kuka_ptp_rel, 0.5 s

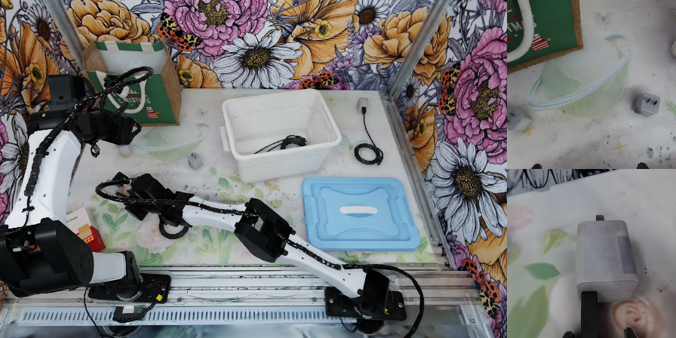R joints 69 167 139 1 -1 0, 257 390 12, 31 84 -43, 94 -35 1, 28. L joints 16 75 72 -48 21 22, 343 337 246, 67 -19 -72, -26 -96 1, 55. Camera -162 -7 844, 55 2 -83, 6 -100 2

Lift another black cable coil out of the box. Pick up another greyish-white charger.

R: PTP_REL {A1 -0.19, A2 -15.37, A3 -22.45, A4 6.44, A5 0.34, A6 0.39}
R: GRIP(28.5)
L: GRIP(56.0)
